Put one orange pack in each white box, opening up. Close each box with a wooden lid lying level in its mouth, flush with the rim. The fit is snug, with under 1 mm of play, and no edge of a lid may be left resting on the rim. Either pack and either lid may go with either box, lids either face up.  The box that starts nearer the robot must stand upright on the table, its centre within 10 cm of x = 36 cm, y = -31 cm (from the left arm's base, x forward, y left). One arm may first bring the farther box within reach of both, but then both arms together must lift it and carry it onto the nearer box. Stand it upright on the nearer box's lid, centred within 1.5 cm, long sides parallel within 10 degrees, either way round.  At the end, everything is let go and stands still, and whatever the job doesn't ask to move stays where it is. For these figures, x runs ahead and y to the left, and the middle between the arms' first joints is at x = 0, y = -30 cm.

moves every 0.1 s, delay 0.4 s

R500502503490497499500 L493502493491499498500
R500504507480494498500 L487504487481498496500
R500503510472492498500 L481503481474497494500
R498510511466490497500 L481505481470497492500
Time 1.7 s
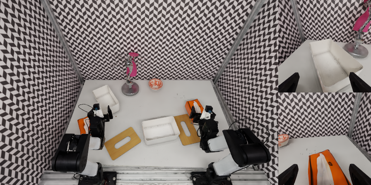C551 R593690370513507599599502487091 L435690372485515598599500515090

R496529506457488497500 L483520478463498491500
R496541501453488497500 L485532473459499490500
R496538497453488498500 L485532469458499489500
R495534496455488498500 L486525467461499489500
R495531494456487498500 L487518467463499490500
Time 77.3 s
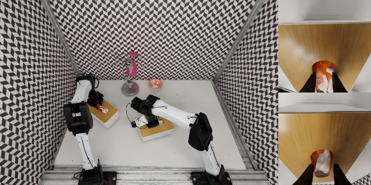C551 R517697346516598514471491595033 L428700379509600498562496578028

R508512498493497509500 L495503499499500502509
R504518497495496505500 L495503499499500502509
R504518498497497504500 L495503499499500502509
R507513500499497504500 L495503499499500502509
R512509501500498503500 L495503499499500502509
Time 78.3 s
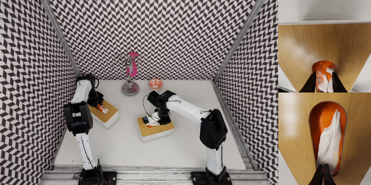C551 R531700348503600498475502597004 L428700379509600498562496578028

R507505494 L495503499499500502509
R509505493 L495504499499500502509
R509505492 L495503499499500502509
R504505494 L495503499499500502509
R497504496497500499500 L495503499499500502509
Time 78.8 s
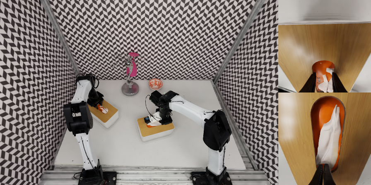C551 R532700348500600501474499597004 L428700379509600498562496578028

R494500497497500499500 L495504499499500502509
R491496498497500499500 L495503499499500502509
R489495497497500498500 L495503499499500502509
R488497494496500497500 L495504499499500502509
R484500490495500497505 L495503499499500502509
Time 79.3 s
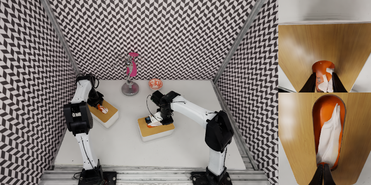C551 R533699348500600501474498596004 L428700379509600498562496578028

R483503490495501497505 L495503499499500502509
R485506490496501497500 L495504499499500502509
R487508491496501497500 L495503499499500502509
R489509492496501497500 L495503499499500502509
R489509494496501497500 L495503499499500502509
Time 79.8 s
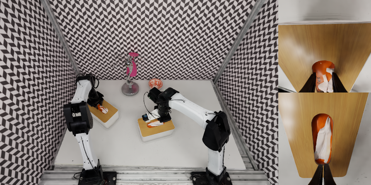C551 R528692348498600503473497596006 L428700379509600498562496578028

R490510495496501497500 L495503499499500502509
R490510494496501497500 L495503499499500502509
R490510494497501497500 L495503499499500502509
R490510494497501498500 L495503499499500502509
R493511495497501498500 L495503499499500502509
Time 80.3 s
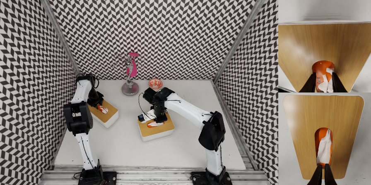C551 R522691346499600502473498596007 L428700379509600498562496578028

R496512497497501497500 L495503499499500502509
R498512498497501497500 L495503499499500502509
R498512498497500498500 L495503499499500502509
R498512498497500498500 L495503499499500502509
R498512498497500498500 L495503499499500502509
